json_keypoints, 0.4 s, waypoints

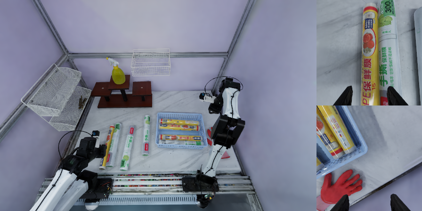R 407 -426 193, 20 7 -98, 85 -50 14, 54. L 190 280 102, 60 -1 -80, -1 -100 0, 48. Camera -119 -71 884, 63 0 -78, -1 -100 -1
{"right": {"points": [382.9, -434.1, 310.1, 375.9, -407.0, 187.7, 438.8, -444.2, 198.1]}, "left": {"points": [118.1, 280.5, 198.4, 189.5, 245.7, 102.2, 189.9, 313.8, 102.0]}}

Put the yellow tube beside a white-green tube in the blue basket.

{"right": {"points": [383.0, -434.0, 310.1, 375.9, -407.0, 187.7, 438.8, -444.2, 198.1]}, "left": {"points": [128.3, 280.5, 124.9, 177.0, 247.1, 15.3, 177.4, 314.0, 15.4]}}
